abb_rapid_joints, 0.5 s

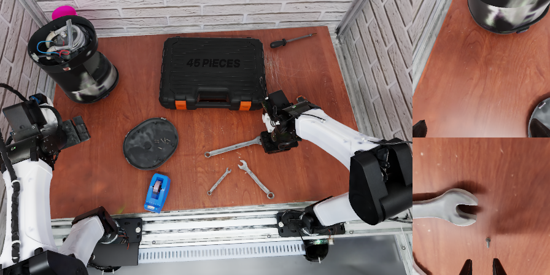R joints 20 91 52 -50 -1 11, 238 -214 43, -1 3 -100, 16 -99 -3, 18. L joints 21 61 48 -42 1 0, 268 404 165, 53 18 -83, 34 -94 1, 94. Camera -21 19 856, 35 -2 -94, -4 -100 1
T_ROB_R: MoveAbsJ [20.3,91.0,51.6,-49.9,-1.5,10.8], vmax, fine, tool0;
T_ROB_R: g_MoveTo 18.3;
T_ROB_L: MoveAbsJ [21.4,61.4,48.4,-42.3,1.1,0.1], vmax, fine, tool0;
T_ROB_L: g_MoveTo 94.2;

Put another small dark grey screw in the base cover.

T_ROB_R: MoveAbsJ [20.1,90.5,50.8,-50.4,-0.7,9.6], vmax, fine, tool0;
T_ROB_R: g_MoveTo 19.2;
